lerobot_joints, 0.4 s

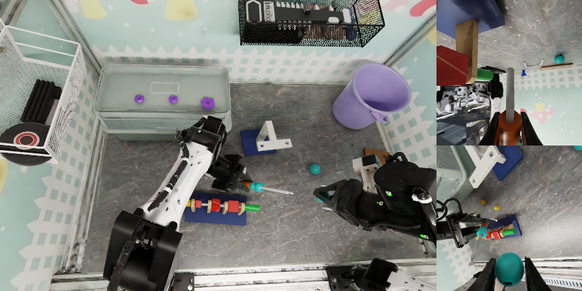R joints 43 70 80 -68 -2 76, 208 -103 263, 37 39 -85, -42 -74 -52, 30. L joints -22 107 82 -67 55 -83, 266 51 146, -30 -75 -58, 90 -43 8, 18. Camera 127 179 750, 40 -8 -91, -4 -100 7
{"right_j1.pos": 43.4, "right_j2.pos": 69.8, "right_j3.pos": 80.1, "right_j4.pos": -68.2, "right_j5.pos": -1.7, "right_j6.pos": 75.6, "right_grip.pos": 33, "left_j1.pos": -22.2, "left_j2.pos": 106.9, "left_j3.pos": 82.3, "left_j4.pos": -66.8, "left_j5.pos": 54.5, "left_j6.pos": -82.7, "left_grip.pos": 19}

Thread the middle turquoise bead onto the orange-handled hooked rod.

{"right_j1.pos": 42.6, "right_j2.pos": 74.3, "right_j3.pos": 88.3, "right_j4.pos": -66.4, "right_j5.pos": -17.0, "right_j6.pos": 75.0, "right_grip.pos": 0, "left_j1.pos": -22.2, "left_j2.pos": 106.9, "left_j3.pos": 82.3, "left_j4.pos": -66.8, "left_j5.pos": 54.5, "left_j6.pos": -82.7, "left_grip.pos": 0}
